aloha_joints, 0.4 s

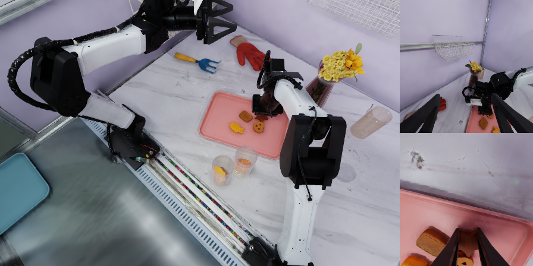R joints 40 137 112 -52 1 3, 396 31 17, 18 14 -97, 61 -79 0, 31. L joints 5 67 49 17 51 -1, 360 202 344, 70 -72 -1, -72 -70 2, 83. Camera -89 -114 716, 33 33 -88, 68 -73 -2
[0.091, 1.178, 0.862, 0.303, 0.885, -0.020, 0.88, 0.705, 2.394, 1.963, -0.904, 0.011, 0.046, 0.32]

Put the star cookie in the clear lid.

[0.091, 1.178, 0.862, 0.303, 0.885, -0.020, 0.90, 0.705, 2.366, 2.075, -1.044, 0.011, 0.045, 0.28]
